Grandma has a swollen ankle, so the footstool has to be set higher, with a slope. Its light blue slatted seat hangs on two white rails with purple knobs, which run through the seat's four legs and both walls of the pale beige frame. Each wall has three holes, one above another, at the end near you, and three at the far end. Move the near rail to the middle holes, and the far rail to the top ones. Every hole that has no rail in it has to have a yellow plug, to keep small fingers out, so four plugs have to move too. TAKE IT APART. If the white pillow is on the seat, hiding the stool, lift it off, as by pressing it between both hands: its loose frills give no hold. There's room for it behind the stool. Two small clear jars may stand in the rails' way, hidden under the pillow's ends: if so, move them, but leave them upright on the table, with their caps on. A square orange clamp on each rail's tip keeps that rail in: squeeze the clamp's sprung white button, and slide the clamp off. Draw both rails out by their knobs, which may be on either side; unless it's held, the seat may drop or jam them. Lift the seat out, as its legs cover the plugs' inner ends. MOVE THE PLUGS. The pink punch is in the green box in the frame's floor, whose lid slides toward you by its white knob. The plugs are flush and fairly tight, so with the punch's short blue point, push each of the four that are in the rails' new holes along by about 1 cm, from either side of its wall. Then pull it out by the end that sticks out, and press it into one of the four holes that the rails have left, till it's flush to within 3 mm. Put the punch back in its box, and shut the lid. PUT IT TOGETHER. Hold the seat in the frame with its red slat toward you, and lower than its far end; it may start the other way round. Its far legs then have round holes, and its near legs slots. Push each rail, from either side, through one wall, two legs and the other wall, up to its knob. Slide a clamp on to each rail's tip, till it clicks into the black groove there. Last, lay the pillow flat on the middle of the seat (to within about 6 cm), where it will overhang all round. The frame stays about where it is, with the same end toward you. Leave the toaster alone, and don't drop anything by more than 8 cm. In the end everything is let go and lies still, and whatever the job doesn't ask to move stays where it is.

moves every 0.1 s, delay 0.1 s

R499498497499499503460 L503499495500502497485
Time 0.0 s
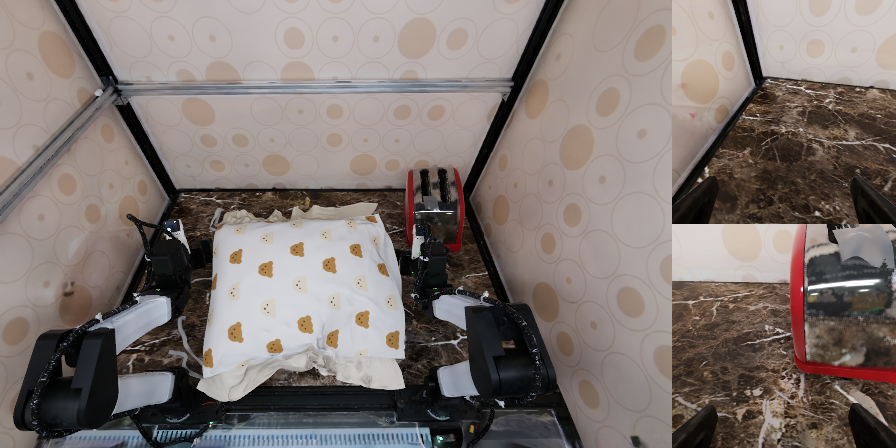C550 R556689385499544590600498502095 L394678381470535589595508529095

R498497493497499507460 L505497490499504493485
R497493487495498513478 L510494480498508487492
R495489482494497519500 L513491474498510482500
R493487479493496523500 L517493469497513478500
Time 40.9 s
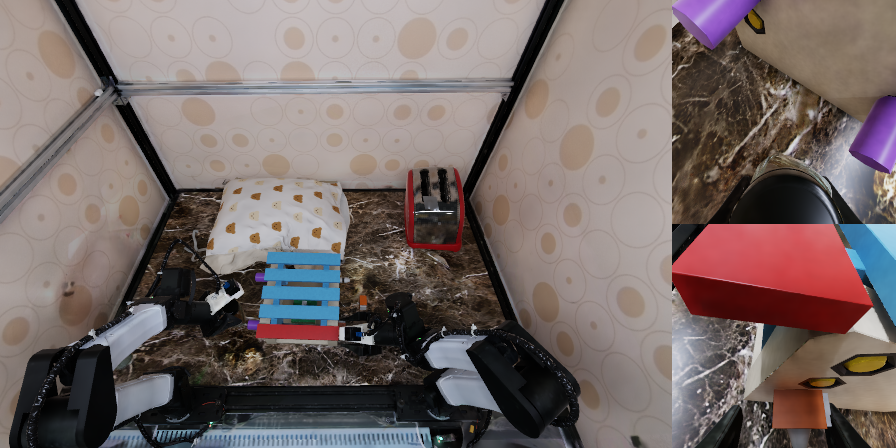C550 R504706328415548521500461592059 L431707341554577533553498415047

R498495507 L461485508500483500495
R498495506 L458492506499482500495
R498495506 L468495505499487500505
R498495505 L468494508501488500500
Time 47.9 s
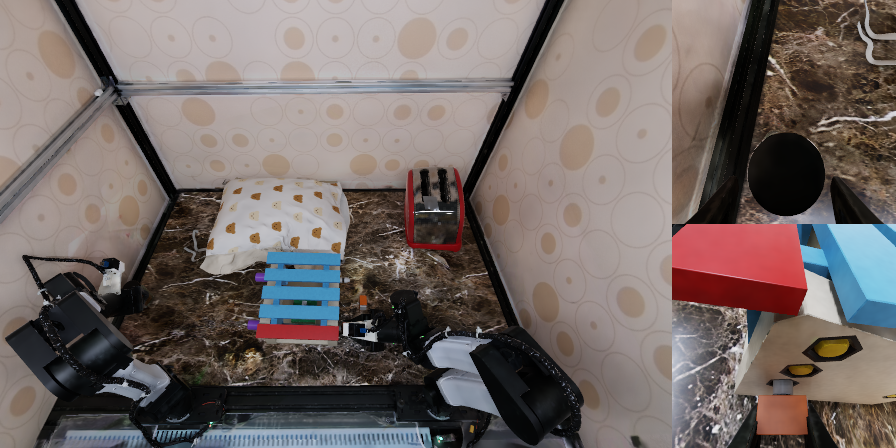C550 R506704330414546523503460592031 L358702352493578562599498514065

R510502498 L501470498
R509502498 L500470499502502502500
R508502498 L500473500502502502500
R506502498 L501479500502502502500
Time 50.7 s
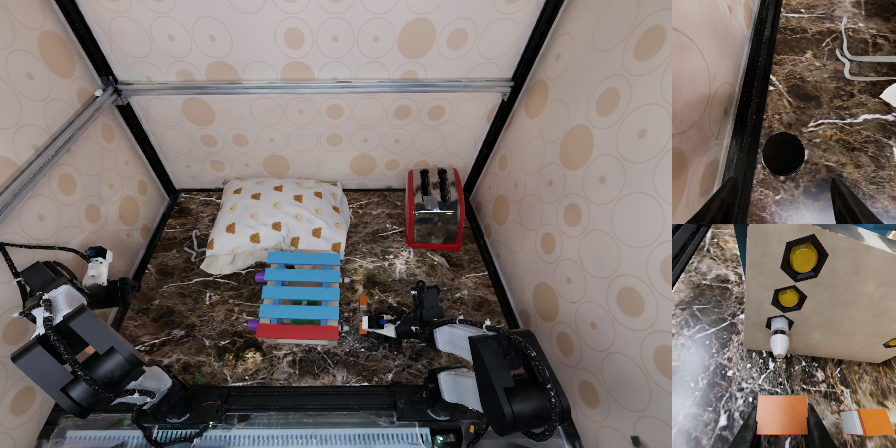C550 R518708331415550515504477597031 L358688350493577563599499512066

R501502500480498502500
R501505499484498502500
R500506498488498502500
R500506497492499502500
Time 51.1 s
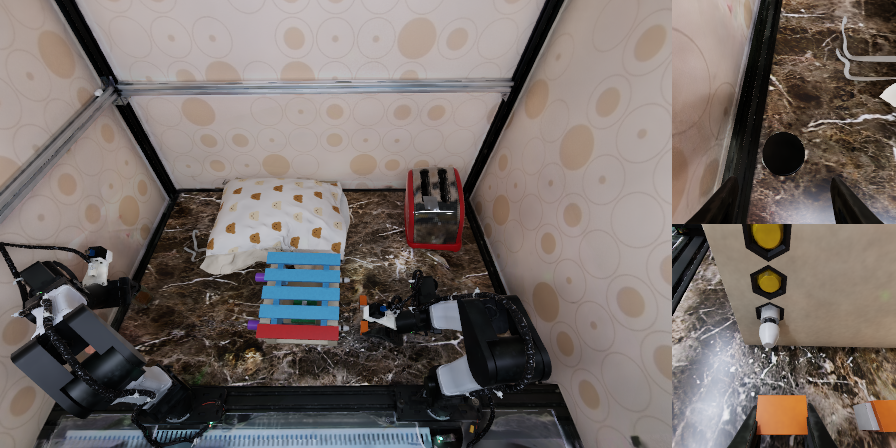C550 R519710332414551506504495600031 L358688350493577563599499512066

R499505498496499501500
R499505501
R498506502
R498506502
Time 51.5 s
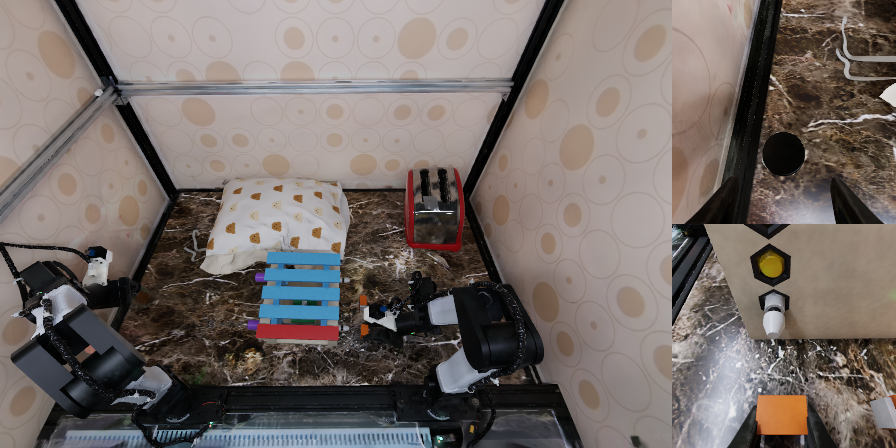C550 R519712331414552503504501600031 L358688350493577563599499512066

R498503502
hold
hold
R499501498
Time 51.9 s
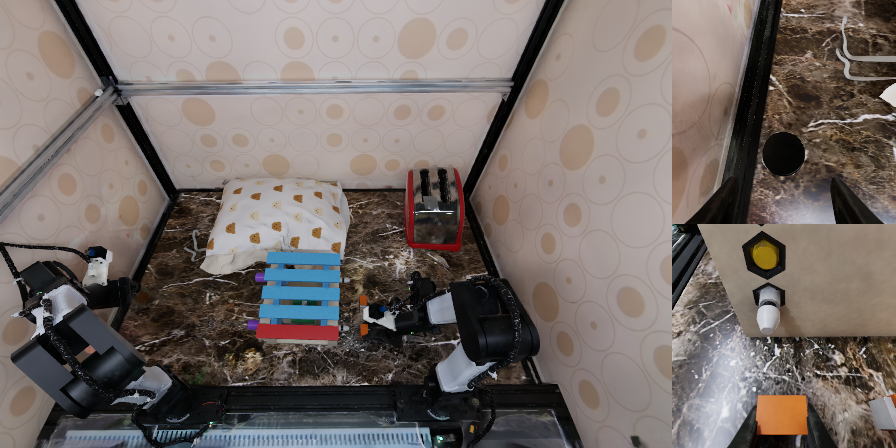C550 R519714332414551503503500600031 L358688350493577563599499512066

R499500498
R499500498
hold
hold
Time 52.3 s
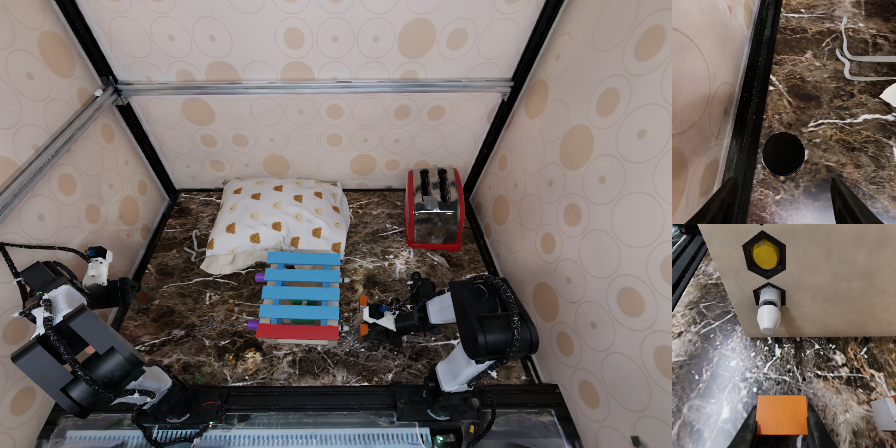C550 R519714332414551503503501600031 L358688350493577563599499512066

R500500499499500501519 L506502498499503498495
R500500499499500500519 L513503497499507497495
R500500499499500500512 L525505495498514494490
R500500500 L535506493498520492490
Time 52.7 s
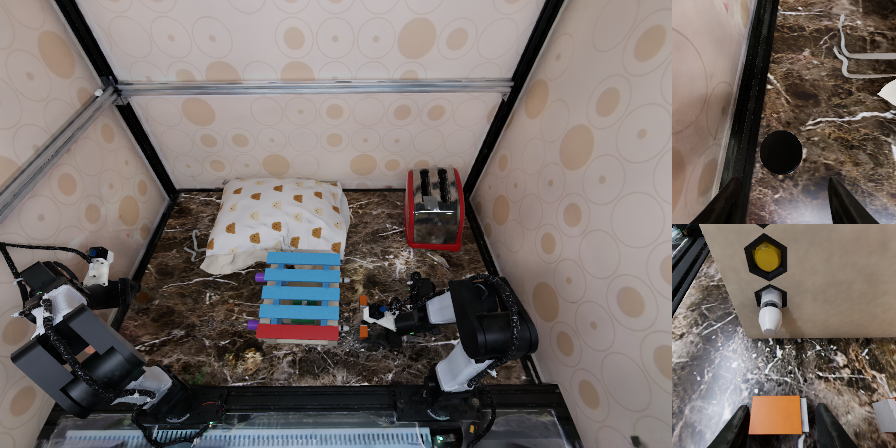C550 R519714331414550502503501600049 L359688350495578563600498510060

L543507491498524490490
L547508490497526488492
R504489501 L550509489497527487495
R507478501 L551509489497527487500
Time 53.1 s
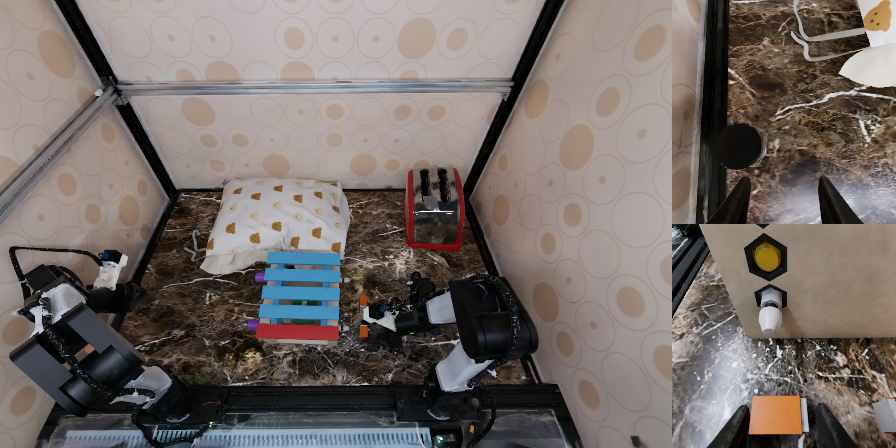C550 R519714331414550502503501600049 L367689348509579561600493493048

R505464502501500499495 L550507489497526487500
R502455502501500498495 L547506489497523488500
R500456497499500497494 L541504490498520489500
R498458494496500495500 L539503490498519489500
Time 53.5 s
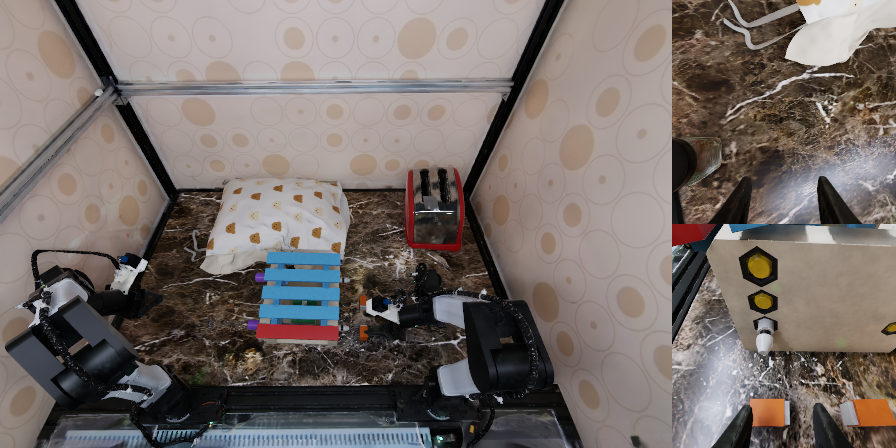C550 R520703334414550506503495600044 L380692346532579552593484468046

R496461493494501493500 L538504490498519488500
R494460494494501491500 L538504489497518488500
R498474496494502492500 L530501491498513490500
R497475497494503491500 L530500491498513490500
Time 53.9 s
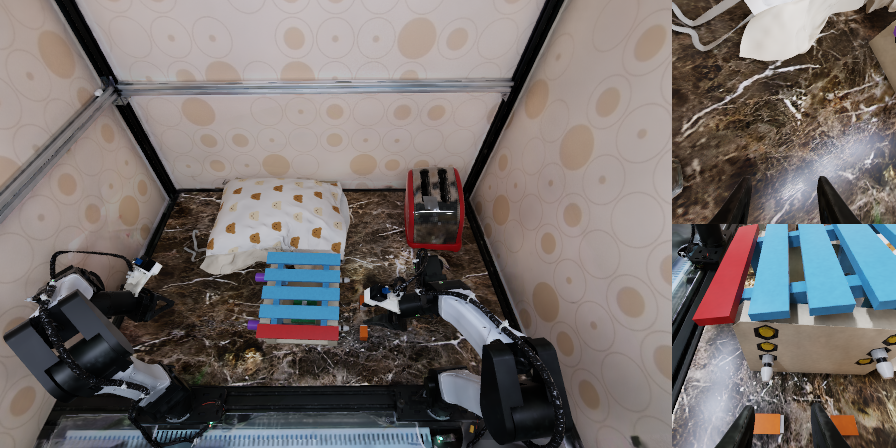C550 R518690334414551505502493600042 L387694344543578545586478455046

R496474498495504490500 L532501490498514489500
R492463500498503489500 L536502489497516488500
R484463505501504486500 L539502488497518488500
R477470507501506482500 L541501487496518487500
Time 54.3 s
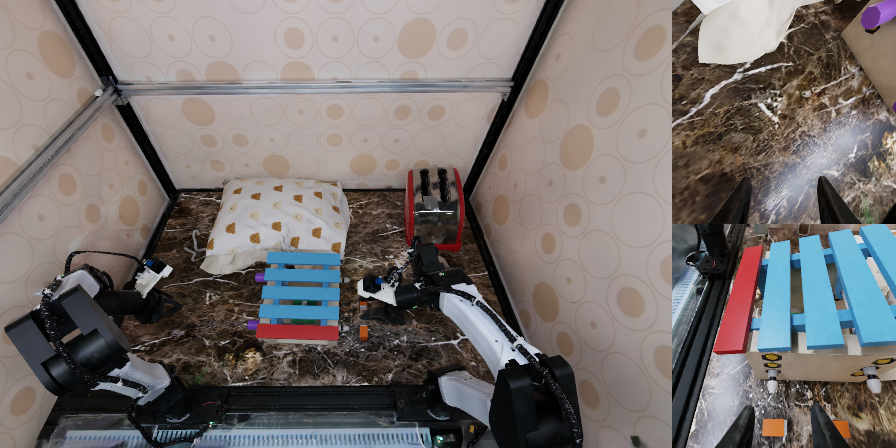C550 R514678333418557503500495600042 L394695343553576537577474442046

R477481508500507481500 L539501486496517487500
R475491514502510479500 L539501485495517487500
R473499519504512477500 L541501484495518486500
R476503518505511479500 L537501484495516487500
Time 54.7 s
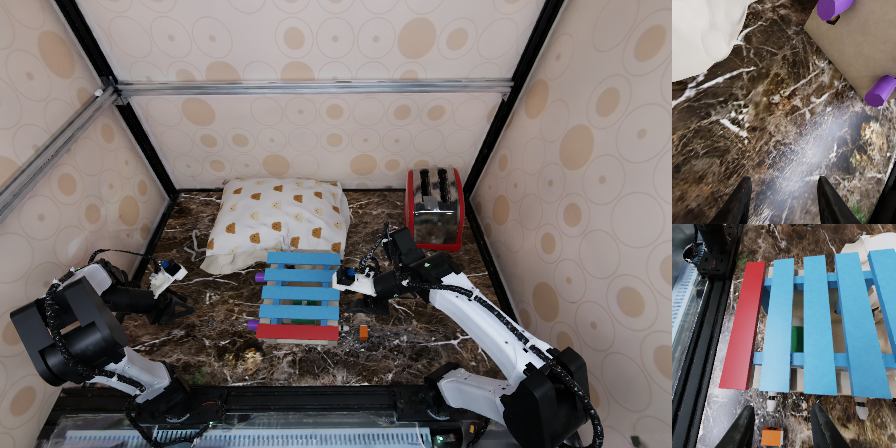C550 R505671333426567502497494600042 L402696342562574526566470431046

R474501522507512480500 L538501483494516487500
R472499525509512480500 L539500482493516487500
R473497522509510482500 L537499482493515487500
R472497522510510482500 L538500481492516486500
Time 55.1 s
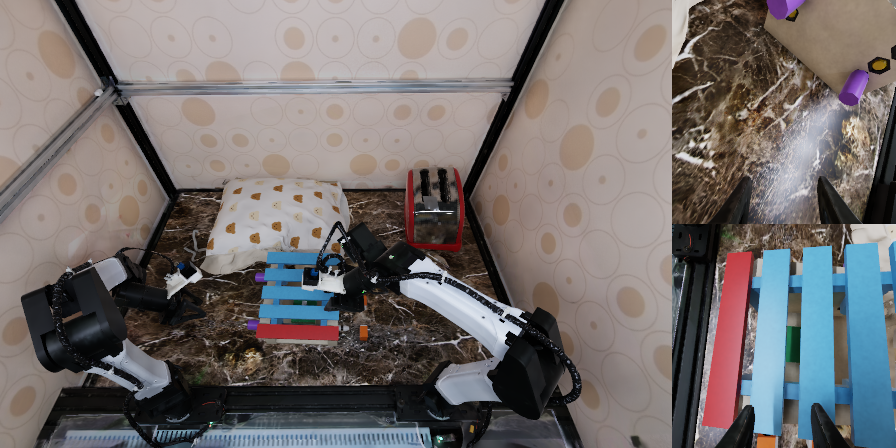C550 R492673335443582505497492600042 L412698340571570511548465419046

R472497522511510480500 L540500480492517486500
R478496519510509483500 L535498481492514487500
R483496517509508486500 L535497481492515487500
R493497514508508488500 L533496481492514488500
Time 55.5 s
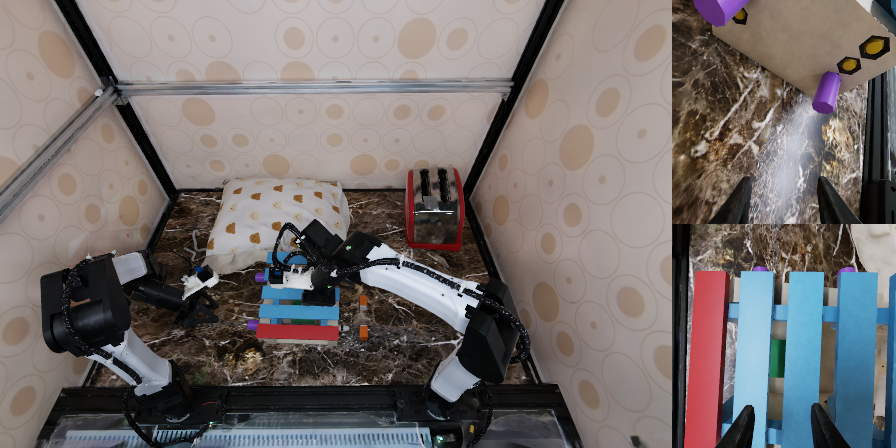C550 R481673338457590511498487599042 L421700338576565496530460413046

R494495513507507490500 L531497482491513488500
R496495510506505493500 L529495483492512489500
R501496509505505495500 L524494485492509490500
R502495508505504497500 L522493486492508491500
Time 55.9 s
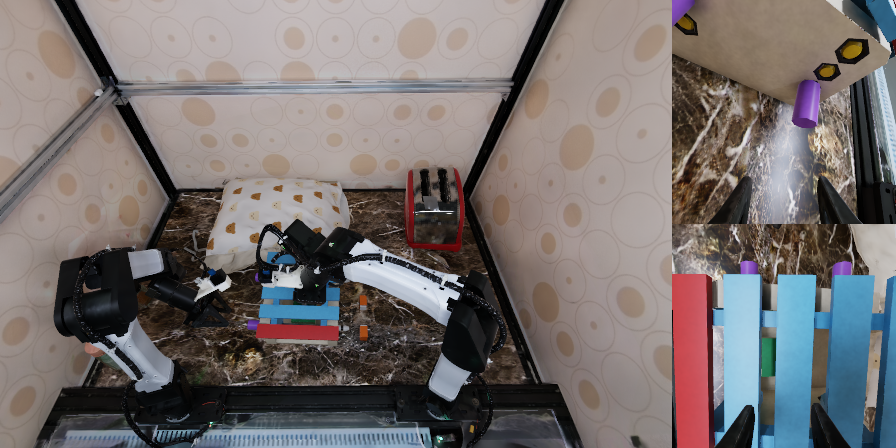C550 R479673340466593515500484599042 L429702336578560483514457411046

R500495507505503498500 L519493486491507491500
R499494508505503499500 L517493486491506492500
R498494507505503500500 L513493486491504493500
R498495506504502500500 L513492486491503494500
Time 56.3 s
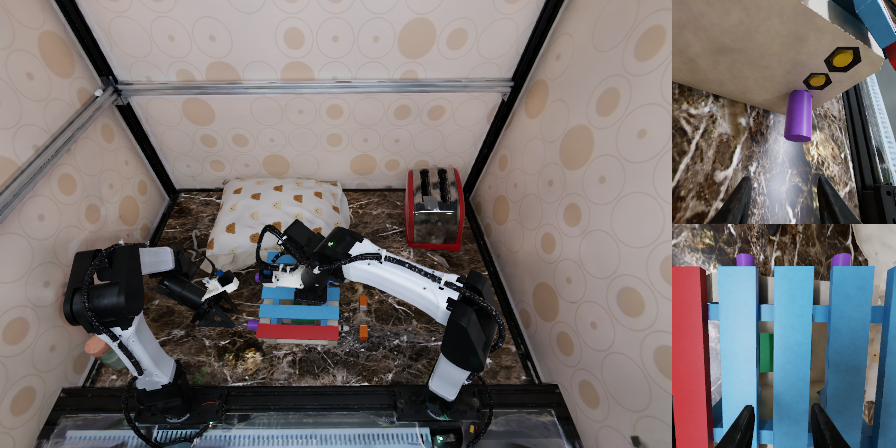C550 R480674340468593516501484599042 L433703335579557477506456410046

R498497504503501500500 L513492486491503494500
R498497503 L514493486491504493500
R499499502 L512493486490503494500
L509492487490502494500
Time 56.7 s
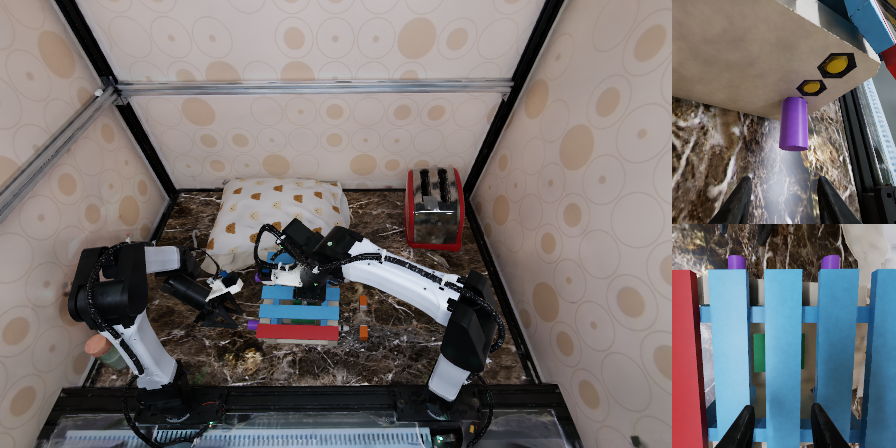C550 R479672341468593520502480598042 L436703334578556473500456410046

L507491487491501495500
L506491487491500496500
L506492487491500496500
L506492487491500496500
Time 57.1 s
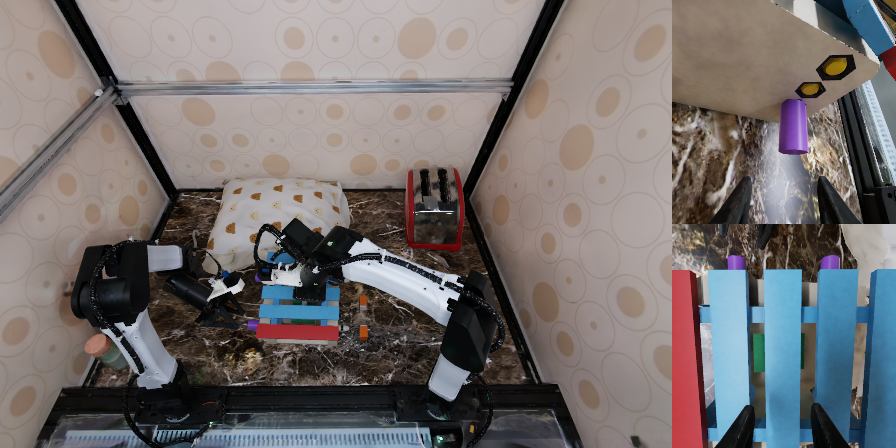C550 R479672341468593520502480598042 L436703335578555472498456410046

L505493488491500496500
L504494490493499497500
L502496492495499498500
L501498495497500499500
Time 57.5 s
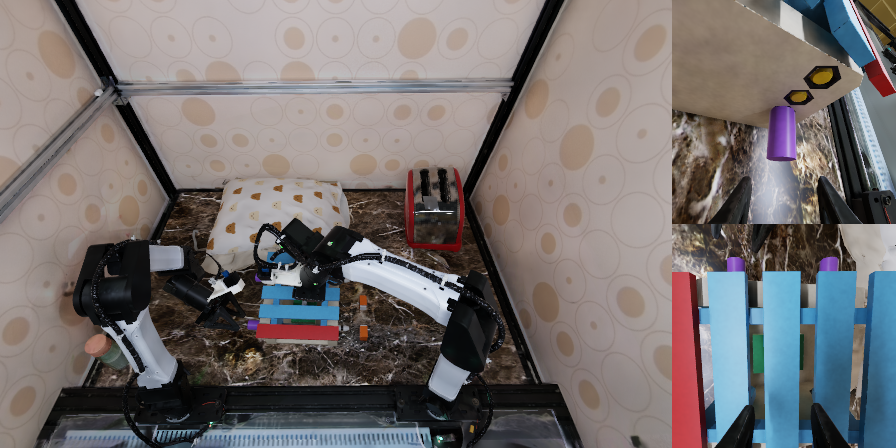C550 R479672341468593520503480598042 L438701332580551469497451413046

L500499497
hold
hold
hold
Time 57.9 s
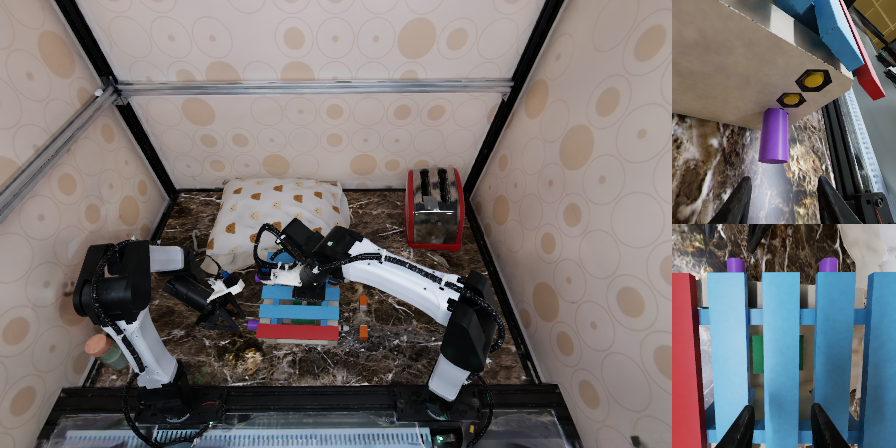C550 R479672342468592520503480598042 L438701331581549468497449414046

hold
R496509501 L507503502
R492517502 L515505505
R492520503 L521509504
R494519502 L521511504
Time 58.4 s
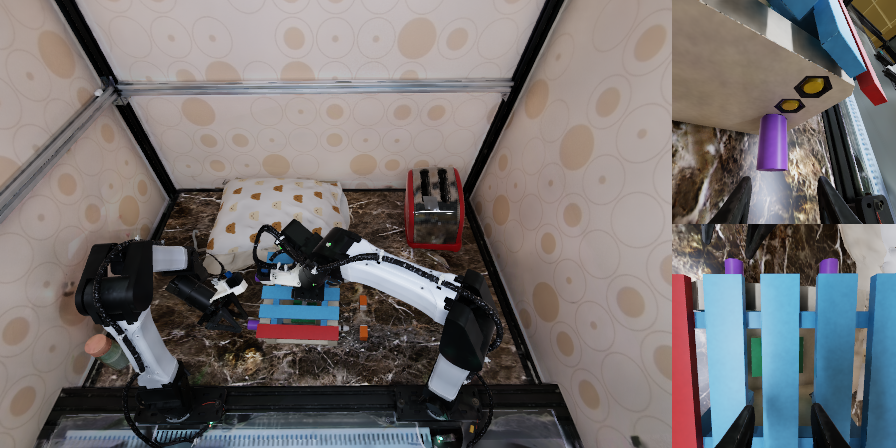C550 R478674342468593520503480598042 L440701331580549466495449414046

R496510501 L514510504501496501500
R497507501 L511509505501496501500
R497507502 L509508506502496501500
R498508501 L510507505503497500500
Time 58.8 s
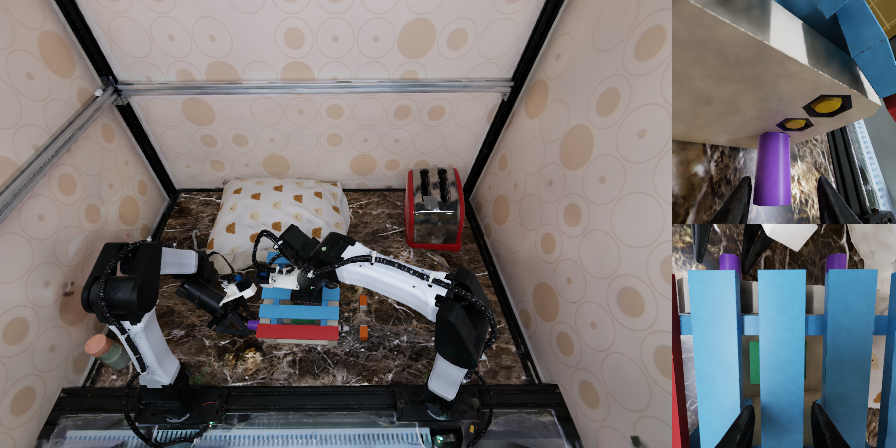C550 R477678343468593520502480598042 L445704330580549465495447415046

R499506501 L507504505503497500500
R500507501 L504502507504498500500
R500509501 L502500508504498500500
R500511502 L501500507504498500500
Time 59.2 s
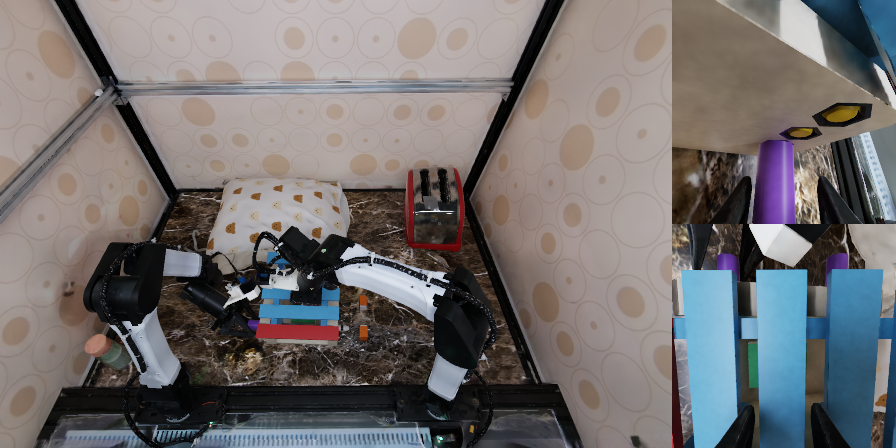C550 R477680343468592520503480598042 L447705329580549465496446416046

R500511502 L501499507504498500500
R500508502 L501499506504499500500
R501505502 L501499505503499500500
R501503502 L501499504
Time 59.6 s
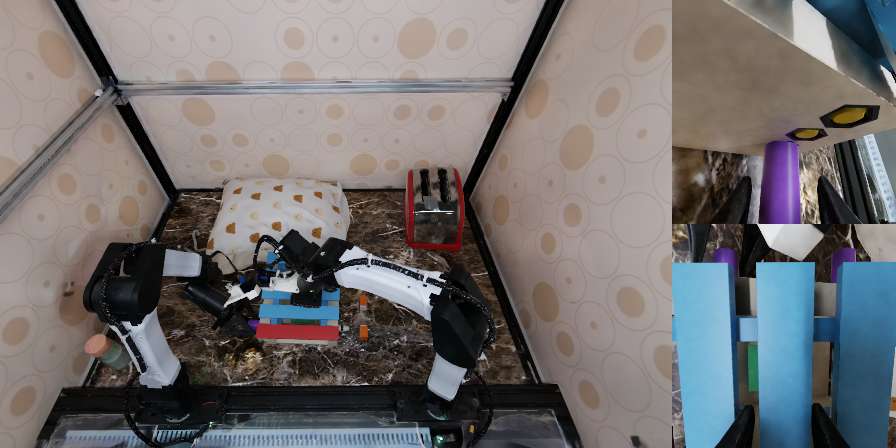C550 R477682343468593520503480598042 L447705330580549467497447415046

R501503501 L501499502
R501503500
R501502500
R501502500
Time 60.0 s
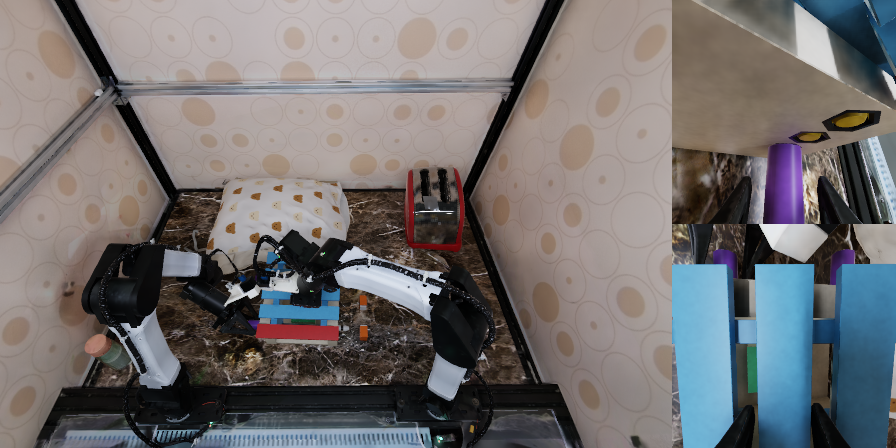C550 R476683343468592520502479598042 L447705331580550468498449414046

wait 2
R501501500500500500495 L500500500500500500495
R501501500500500500495 L500500500500500500495
R500500500500500500493 L500500500500500500493
R500499501500500500493 L500500500500500500493
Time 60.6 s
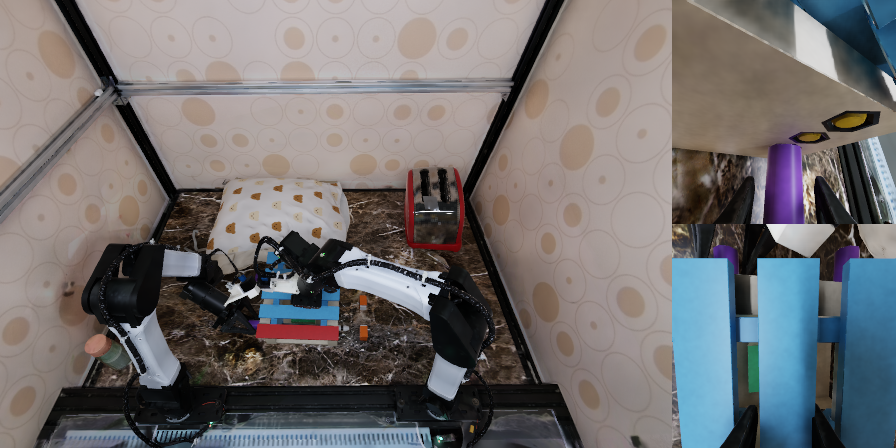C550 R477683343468593520502480598038 L447705331580550468498449414042

R500498500500500500493 L500500500500500500493
R500499499500500500493 L500500500500500500493
R500499499499500500495 L500500500500500500493
R500499499499500500495 L500500500500500500493
